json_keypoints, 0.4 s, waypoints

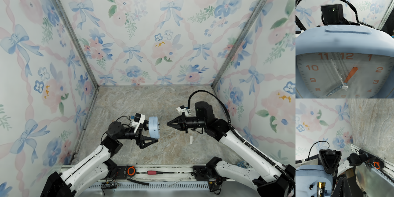R 186 -42 280, 11 93 -36, -17 -34 -92, 0. L 126 40 306, -3 -99 12, -93 7 35, 90. Camera -122 73 875, 63 0 -77, 0 -100 0
{"right": {"points": [172.4, -153.0, 323.0, 187.4, -38.4, 289.0, 183.9, -45.2, 270.6]}, "left": {"points": [129.2, 159.5, 291.7, 74.7, 44.1, 324.7, 177.0, 36.7, 286.3]}}

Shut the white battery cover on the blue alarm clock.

{"right": {"points": [207.3, -168.9, 280.9, 230.6, -79.7, 203.4, 231.7, -94.2, 189.7]}, "left": {"points": [129.2, 159.5, 291.7, 93.6, 42.7, 317.7, 158.1, 38.1, 293.5]}}
